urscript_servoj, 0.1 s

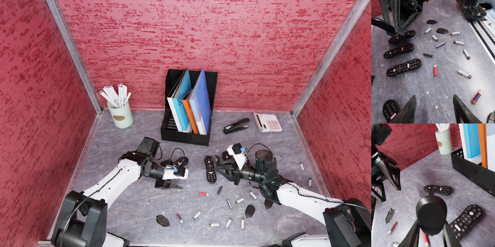R joints 22 79 31 24 -41 4, 296 -71 159, 40 86 -33, 80 -50 -32, 31. L joints -19 84 54 -40 50 77, 241 87 149, -4 -80 -60, -97 18 -18, 53. Camera -111 81 910, 65 -1 -76, -1 -100 1
servoj([0.3834, 1.3788, 0.5353, 0.4207, -0.7124, 0.0761]) # right
rq_move(174) # right
servoj([-0.3325, 1.4706, 0.9447, -0.6923, 0.8718, 1.3439]) # left
rq_move(116) # left

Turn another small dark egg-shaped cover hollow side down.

servoj([0.4192, 1.2835, 0.5615, 0.0330, -0.4706, 0.2438]) # right
rq_move(185) # right
servoj([-0.4461, 1.3483, 0.8837, -0.9758, 0.4763, 1.5090]) # left
rq_move(113) # left
